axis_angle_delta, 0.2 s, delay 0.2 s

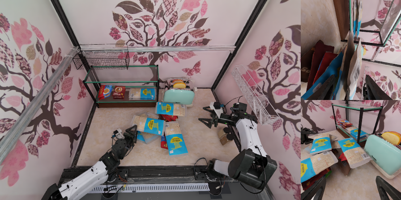R 281 -265 250, 51 80 -32, 84 -54 0, 92. L 234 159 148, 89 -40 -21, 22 -3 98, 55. Camera -123 61 883, 64 0 -77, -2 -100 -1

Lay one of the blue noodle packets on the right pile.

right position: 0.0 0.0 0.0
left position: 0.7 -0.1 0.6; rotation: 0.51 -0.82 -0.28 1.0; gripper: 5.4
